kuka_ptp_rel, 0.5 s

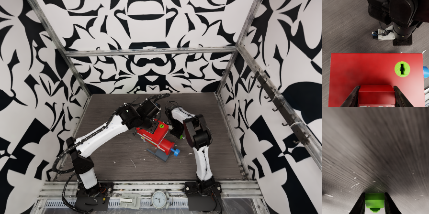R joints 22 123 89 -69 10 -35, 327 -202 14, -16 -24 -96, 84 -54 0, 25. L joints -54 105 112 -70 -10 -18, 273 -27 246, 39 -24 -89, -54 -84 0, 46. Camera -133 -87 921, 62 1 -78, 0 -100 -2

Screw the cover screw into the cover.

R: GRIP(0.4)
L: PTP_REL {A1 0.26, A2 -0.79, A3 -2.30, A4 1.46, A5 0.12, A6 0.23}
L: GRIP(0.0)
